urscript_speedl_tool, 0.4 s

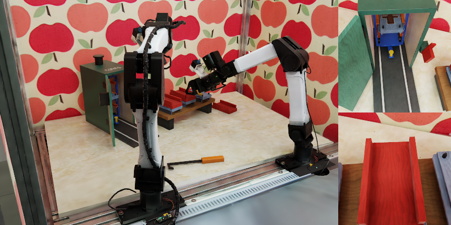R 115 473 1361, -54 58 61, 75 0 66, 84. L -103 299 1116, -47 59 66, 78 -7 62, 79. Camera 632, 0 40 92, 100 0 0

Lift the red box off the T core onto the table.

speedl(in_tool([0.000, 0.000, 0.000, 0.00, 0.00, 0.00]), a=5) # right
rq_move(23) # right
speedl(in_tool([0.036, 0.039, 0.006, -0.06, -0.07, -0.25]), a=5) # left
rq_move(40) # left
